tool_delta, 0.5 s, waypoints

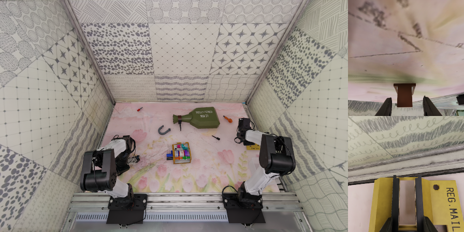R 526 825 481, 70 67 26, 0 36 -93, 34. L -331 852 274, -41 86 -29, 56 -1 -83, 37. Camera 882, 0 77 63, 100 0 0

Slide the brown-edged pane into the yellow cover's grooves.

R500500500500500500466 L502496501501501499501
